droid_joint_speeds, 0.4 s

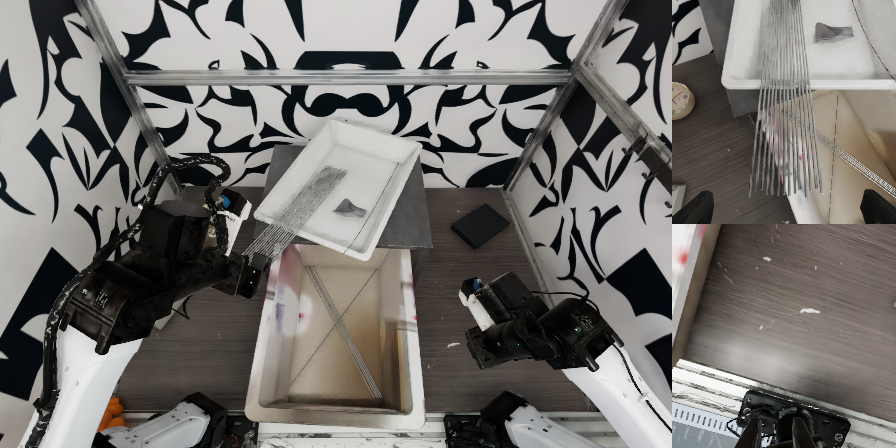R joints 32 51 65 -89 3 13, 125 -238 219, 25 8 -96, 31 -95 0, 20. L joints -27 63 96 -75 -2 0, 225 199 386, 67 -31 -68, -42 -91 0, 90. Camera -106 48 903, 61 -1 -79, 0 -100 1

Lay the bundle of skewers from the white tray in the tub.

[0.00, 0.00, 0.00, 0.00, 0.00, 0.00, 0.77, 0.01, 0.52, 0.25, 0.08, 0.01, 0.02, 0.00]
